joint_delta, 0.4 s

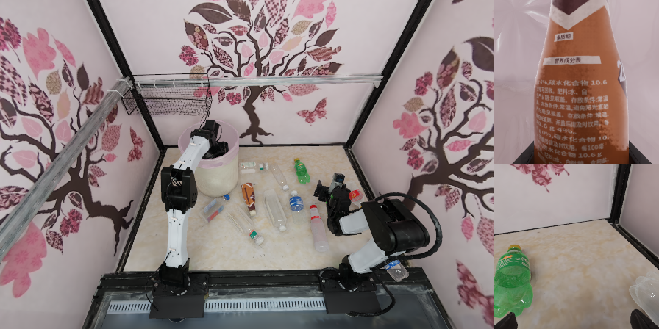R joints 5 91 15 61 19 6, 369 -327 114, 94 -24 -24, -25 -97 -2, 89. L joints -11 131 124 -60 19 -99, 514 151 145, 31 -37 -88, 94 -3 34, 59. Camera -153 53 868, 66 0 -75, -2 -100 -1

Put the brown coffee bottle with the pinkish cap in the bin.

L500521495484504506495
